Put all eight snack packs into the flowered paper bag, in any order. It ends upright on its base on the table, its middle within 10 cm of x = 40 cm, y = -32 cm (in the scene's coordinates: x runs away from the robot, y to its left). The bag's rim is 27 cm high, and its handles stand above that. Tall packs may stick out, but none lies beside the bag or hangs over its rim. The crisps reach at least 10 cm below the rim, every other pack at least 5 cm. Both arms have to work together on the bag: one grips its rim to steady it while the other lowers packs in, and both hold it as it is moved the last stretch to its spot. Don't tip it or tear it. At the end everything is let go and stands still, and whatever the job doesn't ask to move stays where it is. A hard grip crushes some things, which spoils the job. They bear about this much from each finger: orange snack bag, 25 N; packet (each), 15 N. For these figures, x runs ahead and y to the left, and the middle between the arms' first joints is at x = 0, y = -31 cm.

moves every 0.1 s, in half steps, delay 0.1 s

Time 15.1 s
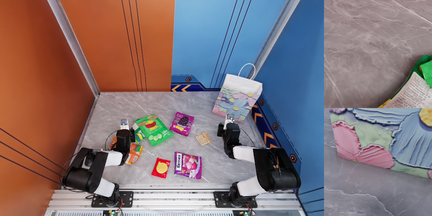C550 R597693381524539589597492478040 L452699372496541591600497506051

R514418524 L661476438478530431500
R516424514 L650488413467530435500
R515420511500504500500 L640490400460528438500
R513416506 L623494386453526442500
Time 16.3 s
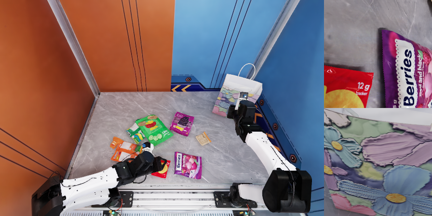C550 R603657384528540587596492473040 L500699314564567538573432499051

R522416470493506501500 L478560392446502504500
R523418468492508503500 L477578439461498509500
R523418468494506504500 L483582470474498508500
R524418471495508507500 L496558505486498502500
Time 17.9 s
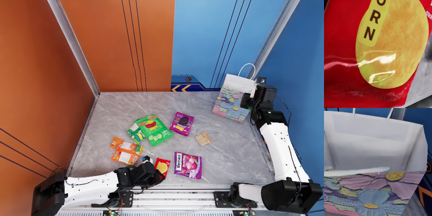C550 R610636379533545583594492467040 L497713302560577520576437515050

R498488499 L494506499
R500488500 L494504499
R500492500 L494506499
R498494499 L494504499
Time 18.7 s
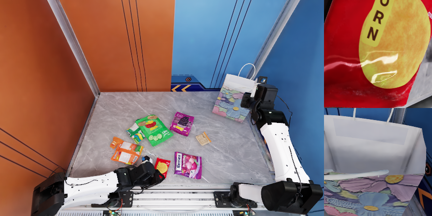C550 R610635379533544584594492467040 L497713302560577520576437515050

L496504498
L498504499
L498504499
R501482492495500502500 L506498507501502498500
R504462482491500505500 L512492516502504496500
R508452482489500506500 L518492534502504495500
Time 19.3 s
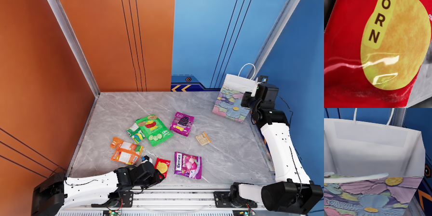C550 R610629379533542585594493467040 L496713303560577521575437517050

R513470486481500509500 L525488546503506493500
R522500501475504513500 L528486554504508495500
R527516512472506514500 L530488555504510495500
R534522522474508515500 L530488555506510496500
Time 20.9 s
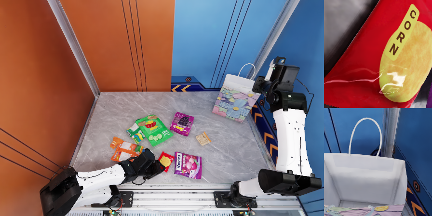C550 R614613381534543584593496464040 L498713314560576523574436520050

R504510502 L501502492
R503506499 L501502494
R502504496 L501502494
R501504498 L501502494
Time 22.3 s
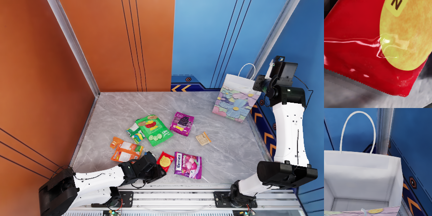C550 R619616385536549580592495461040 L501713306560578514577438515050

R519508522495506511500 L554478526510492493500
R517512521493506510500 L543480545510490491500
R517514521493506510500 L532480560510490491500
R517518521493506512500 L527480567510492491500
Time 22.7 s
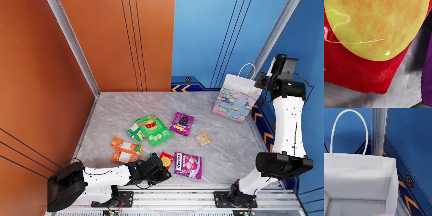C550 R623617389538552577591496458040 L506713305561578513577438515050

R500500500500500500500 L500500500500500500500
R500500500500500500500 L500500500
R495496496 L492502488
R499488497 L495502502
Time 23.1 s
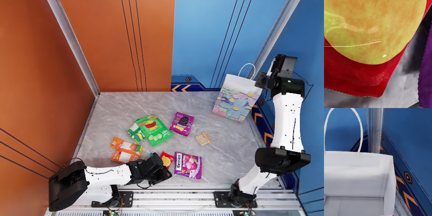C550 R625620390538555574590496457040 L506713305562578512577437515050

R495488498 L497502507
R495488498 L497502507
R495488498 L497502507
R495488498 L497502507
R496488498 L497502507
R497488497 L498502505
R499488497 L498502505
R508500508501502503500 L498486505
R515514515495504507500 L499476506502496501500
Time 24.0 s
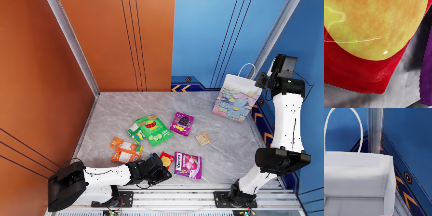C550 R625619390538554575590496457040 L506713304561578512577437515050

R521522522492506508500 L500468504
R516530523491504509500 L506466507
R515548520486504511500 L516464518507496494500
R514550517485504513500 L525460527511494490500
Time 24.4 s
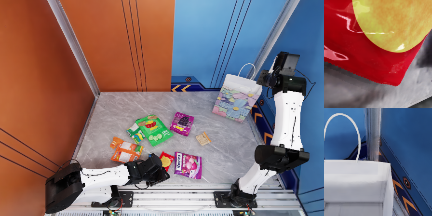C550 R627618392539554574589497455040 L503713304557581511580442517050

R513544519486504511500 L531458529515494487500
R513542519488504512500 L534456532515492485500
R511542516488504512500 L535454535516492483500
R511542516488504512500 L537452536517492481500
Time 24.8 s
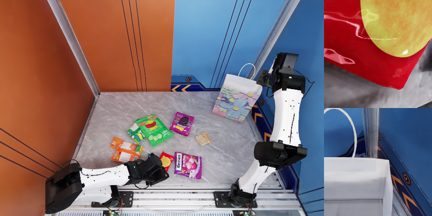C550 R628621394539557572589498454040 L502713305556582513580443518050

R511540516489504510500 L538452537517492481500
R508536512490504509500 L540452533517494481500
R505534509490502509500 L542452529515496480500
R504530506490502507500 L542452528513498480500
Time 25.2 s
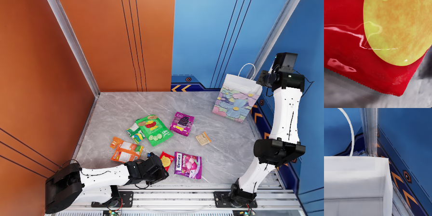C550 R629622394539559571588499453040 L502713306555582517580443518050

R503528508492502508500 L541452525513498480500
R505530509492502508500 L542452523513498480500
R505530509492502508500 L542452523512498479500
R503526508493502506500 L541452520511500481500
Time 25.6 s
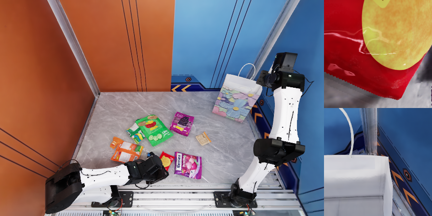C550 R630624395538561570588499452040 L503713307555581519579442518050

R500518504494500504500 L536458518508500482500
R500506500 L524472511506500487500
R498496499 L512488503502500495500
R499496497 L503496499
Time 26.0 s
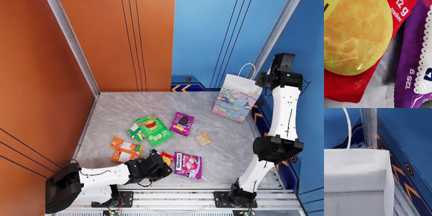C550 R630626395537564568588500452040 L507708309561576522575436515050

hold
hold
hold
L503510503501502498500
L506518507499504497500
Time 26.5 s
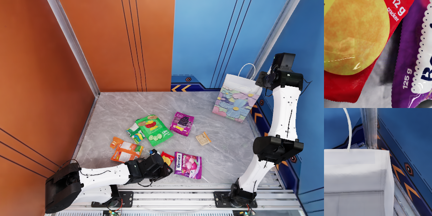C550 R630626395537563568588500452040 L507707309561576522575435515050

L504520519
L501520527
L499514537
L503506538501506498500
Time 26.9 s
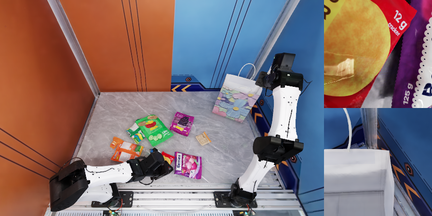C550 R630626395537563568588500452040 L508710314561576522575436517050

L508498541502508496500
L510496542502508496500
L509498539501510498500
L507498538500508500500
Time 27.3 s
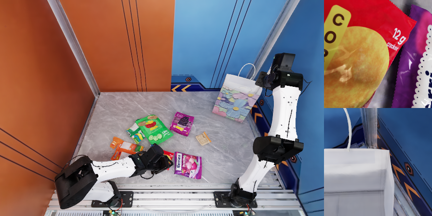C550 R630626395537564568588500452040 L509710321562575522574435517050

R500496500 L503484517500508500500
R500496500 L500468496500508500500
R500496500 L499456473500508496500
R500496500 L499448462502506490500
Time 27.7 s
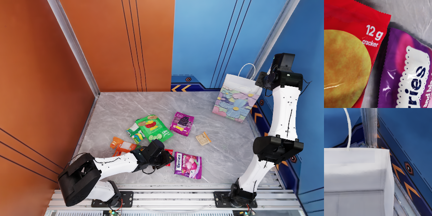C550 R630627395537564568588500452040 L510705324563574523573433515050

R500496500 L507444455507502475500
R500496500 L513448451509498465500
R500496500 L504476467505494474500
R500496500 L498498484501494487500
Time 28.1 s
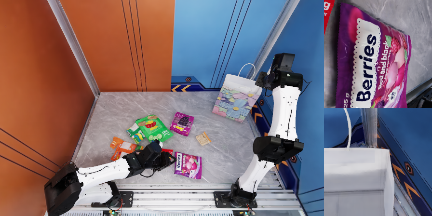C550 R630627395537564568588500452040 L513694317575561525561422509050

R500496500 L497506501500494496500
R500496500 L495512502
R500496500 L495514498
R500496500 L493516497
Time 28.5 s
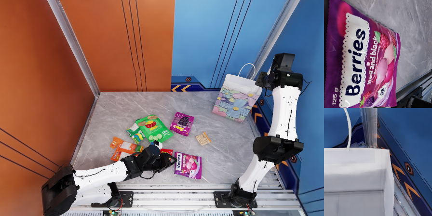C550 R630627395537564568588500452040 L513693318576559528559420510050

L493514497
R500496500 L495510498
R500496500
hold
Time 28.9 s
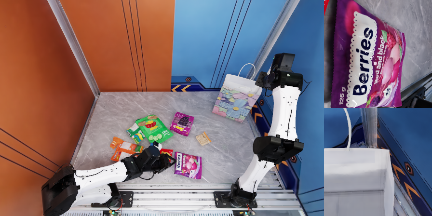C550 R630627395537564568588500452040 L513695317575560527560421511050

hold
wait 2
R516518514 L506524496
R531540529497498501500 L512550492
R533544530 L512550492
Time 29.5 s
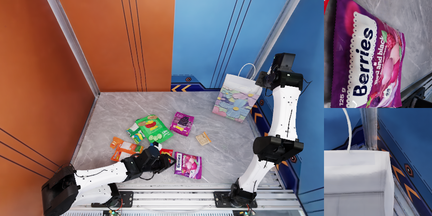C550 R631627396537563568588500452040 L513698317575560527560421510050

R538560539494498504500 L514548493498498499500
R537582554489496504500 L518534499503496493500
R529588552487494505500 L519524502503496493500
R535600555484494506500 L518524504502498495500
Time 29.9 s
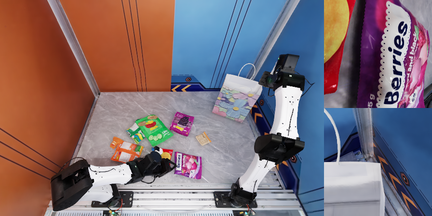C550 R637630400538562569588500452040 L513708315573563526562422512050

R535596550486494507500 L520514509503498493500
R528578541489496506500 L518508508502498495500
R523578537489496506500 L521508507
R516574533489496506500 L527502508
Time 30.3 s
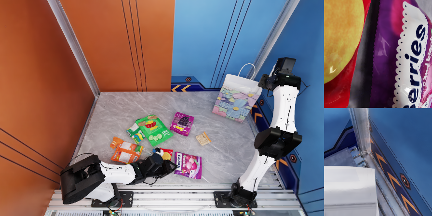C550 R642638405536565567588500452040 L515710316574561528560421512050

R511566529489496504500 L526500510
R510570526487496505500 L534492513
R509572524487498505500 L534490513
R508570521487498505500 L536490514
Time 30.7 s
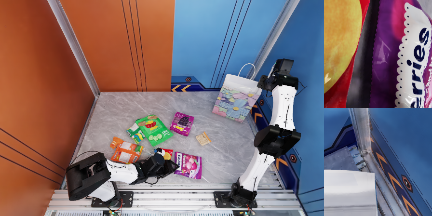C550 R643642408535566566588500453040 L518712317574561528560421512050

R508560517489498506500 L528490510
R507560514489498506500 L526490510
R506564516489498506500 L527490508
R506568516486498507500 L529490508
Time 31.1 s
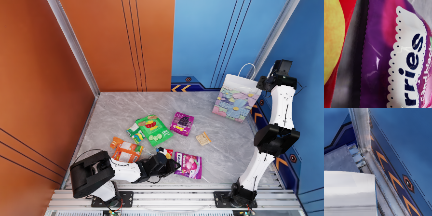C550 R644644409535566566588500453040 L520712317574561528561421512050

R506572516486498507500 L531490509
R506572516486498507500 L528490510
R505562513487498505500 L525490509
R504556511489498506500 L519492506
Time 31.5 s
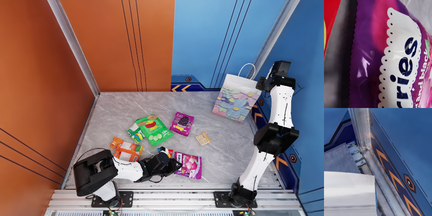C550 R644646410534568565588500453040 L522712318574561528561421512050

R502554510489498506500 L517492505
R503552508489498506500 L517490505
R503552508489498506500 L515490505
R503552508489498506500 L515490505
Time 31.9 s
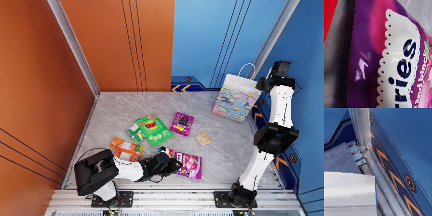C550 R644647410534568565589500454040 L523711318574561528560421512050

R502546505489498504500 L514492504
R501532503492500503500 L508496501
R498514499 L504498502
R499502497
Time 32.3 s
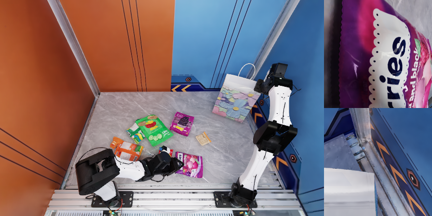C550 R645653411532571562589500454040 L524710319575560528560421512050

R497500497
hold
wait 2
R499500497500500500491 L500502500500500500491
R499498497500500500491 L500502500500500500491
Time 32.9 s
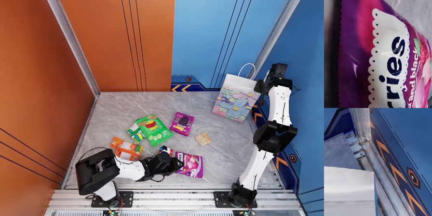C550 R645653411532572562589500454036 L524710319575560528560421512046

R501498498500500500482 L500502500500500500482
R500496500501500498482 L500500500500500500482
R500496500501500498483 L496504498499500502482
R500496500501500498488 L489514495498500505482
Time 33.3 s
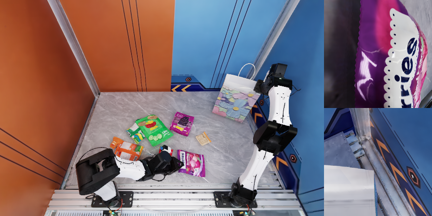C550 R645654411532572562589500454011 L525709319576559528559420511022

R501496498500500500490 L493510497498500504485
R501496498 L495506498500500500489
R500496500 L495504498500500500491
L496504498500500500492
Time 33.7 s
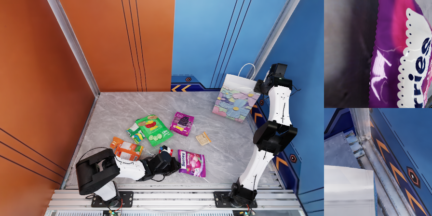C550 R645654411532572562589500454002 L525710319575560528559420511009

R500496500 L496504498500500500493
L496504498500500500495
L496502498500500500495
L496502498
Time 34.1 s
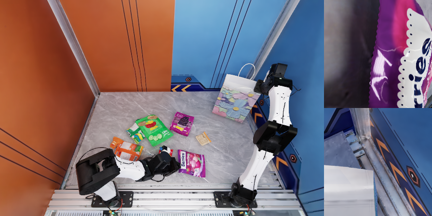C550 R644654410532572561589500454002 L525710319575560528559420511008

R501498503
R500498504
R500500504
R500500504
R503500503
R503500503
R500500504
R500498504
R500498504
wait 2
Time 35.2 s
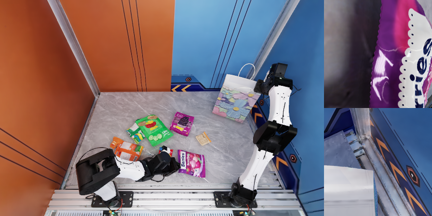C550 R644653410532572561589499454002 L525710319575560528559420511007

hold
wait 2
R500488500 L493492497
R500476500 L485482494
R500472491 L480472491
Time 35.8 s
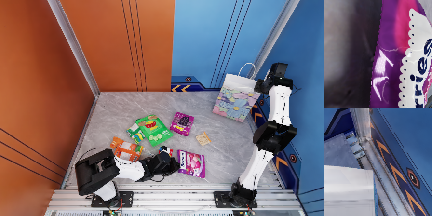C550 R645651412533571563589500454002 L523710318575560528560421512007

R496478479497498501498 L481460494
R492496459492494503498 L486448496
R491504446492492503498 L492436499505502493495
R489500425494488504498 L498422504509502491494
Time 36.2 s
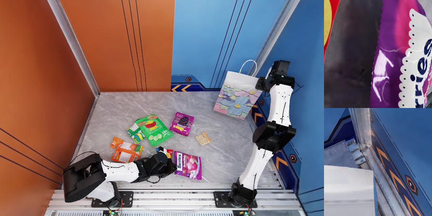C550 R645652410531572561589499455002 L518706316572564527563423513007

R488476414502484501498 L505414509511502490495
R483464405505478498498 L517398516516504489495
R482466402507476499498 L530380522519504487495
R481472400507472499498 L540364529525504483495
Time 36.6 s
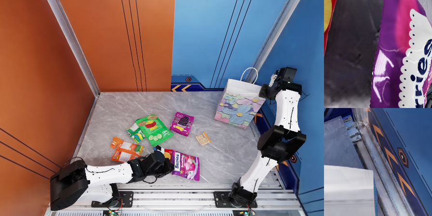C550 R645652396527574561592499461002 L516699314572564526564424510007

R481478395507470499498 L543360530530504483495
R477484389505468498498 L546358529533506484495
R470486384504466500498 L549354528536506483495
R464488379504462500498 L550346526536506483495
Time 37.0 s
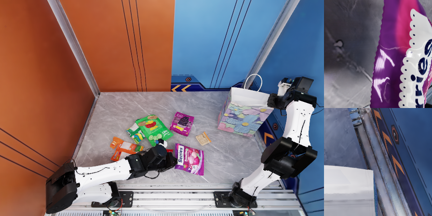C550 R646650378521573565596499470002 L520685318574560531563422501007

R459494375504460502498 L549340524539508482495
R446504371500458504498 L543338521539506482495
R433510370498456505498 L539340520539506482495
R411514375497456507498 L535344515538506484495
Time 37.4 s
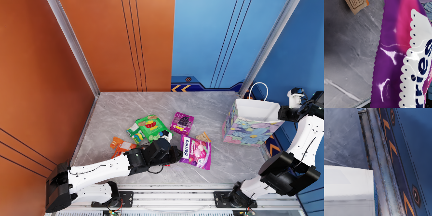C550 R645647359514571569599497483002 L525667320576553536561422487007

R394516379496454509498 L530344516537504486495
R369518396497456512498 L527344512539504487495
R353518411497456512498 L526346511538504488495
R339522433496458514498 L520350509539504491495
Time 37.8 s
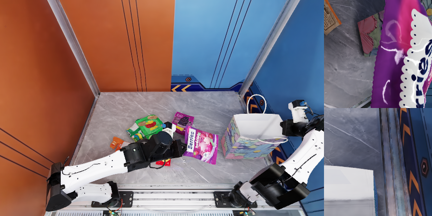C550 R634647342505571570600494499002 L527650320578547541559424474007

R335522447495462515498 L518350508541504492494
R338524461495466517498 L516350507544504495494
R345524471494470519498 L515350505545504498494
R366524478492478518498 L520354504548506506494
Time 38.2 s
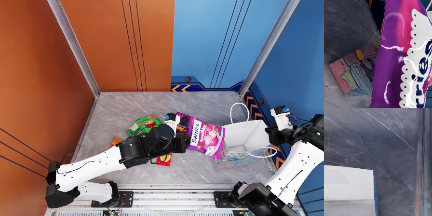C550 R612646337493570571598491519002 L529634320579542545560431460008

R384526479489484519498 L520362504550506511494
R410530480486492518498 L524380504552508521494
R429530484486498516498 L527396503555508529494
R453532488488502512498 L531418503554508535494
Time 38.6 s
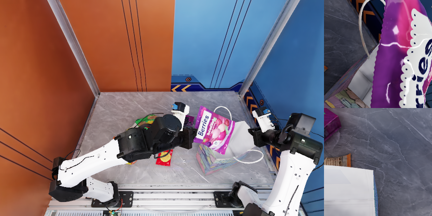C550 R595646336482570569595494530002 L533618320576542549564450442008

R470532489489506510498 L536434503555510540494
R487536490490508509498 L537456505551510542494
R493542490490506507498 L539470506550510544494
R493544490492504508498 L539484506546510544494
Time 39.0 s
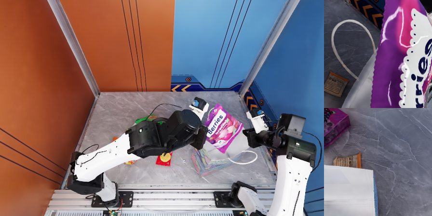C550 R592649336482571568596496529002 L540614319570548553567481429008

R491542490493502506498 L540494504544510544494
R491532490493500506498 L524488506532506527494
R491524491493500506498 L508482508521502512494
R489522491493500506498 L496472509514498498494
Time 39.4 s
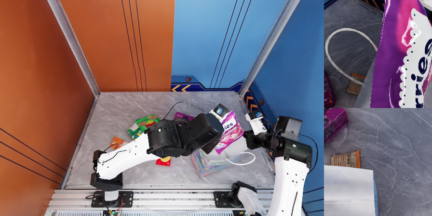C550 R592652336482571568596497528002 L545619318562556556563507423008

R491520491495500507498 L499458508510496487494
R490522489493500506498 L503454508509496484494
R490522489493500506498 L504454506507496484494
R490520489493498506498 L504456506505496483494
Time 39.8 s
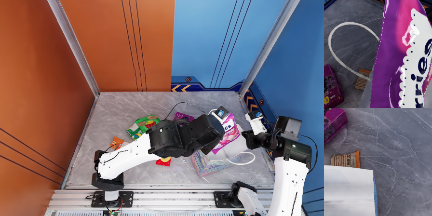C550 R592652336482571568596497527002 L544618319561555557563510423008

R491516490494498504498 L507464503505498485494
R493512490495498502498 L508482501502500490494
R492508492 L507490499501500494494
R494506493 L505494498
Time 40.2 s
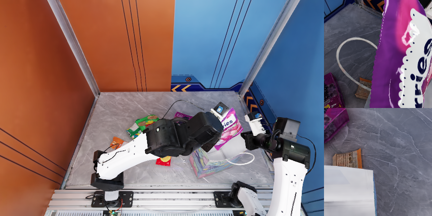C550 R592654335481571567596499527002 L545614320563550559565508424008

R496504494
R500504496
R500504496
R500504496
R500504496
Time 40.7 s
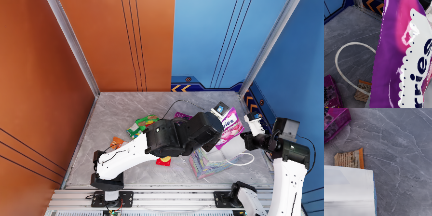C550 R591654335481572567596499528002 L545613319563550559565508424008

R500504496
R500504496 L502504501
R500504496 L502506501
R500504496 L502506501
R499504497 L502506501
R501504498 L502506501
L502506501
L498528504501500513493
L496552505501498527493
L505576509500498535493
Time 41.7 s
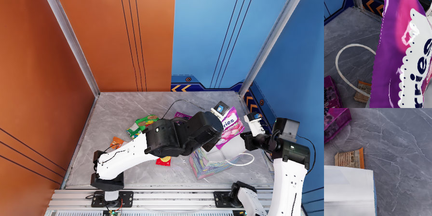C550 R591654335481572567596499528002 L545614319563550559565508424008

L511594514497500540493
L520596515495502537493
L523590517493504532493
L525582518491504525493
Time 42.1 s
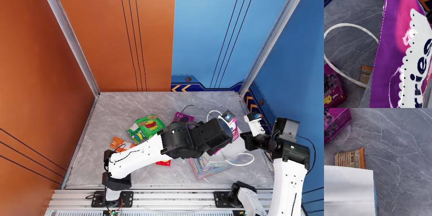C550 R591654335481572567596499528002 L550628321554562558562518424008

L526578520490504522493
L526576520491506520493
L530578520489506519493
L530580520489510519493
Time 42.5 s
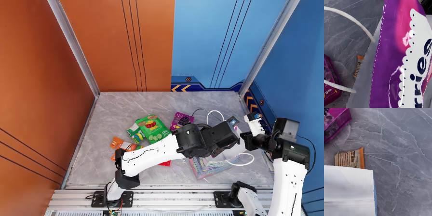C550 R591654335481572567596499528002 L555640323548569554559520422008

L532580521490512517493
L530580522492514518493
L529580519493516521493
L524584515493516521493
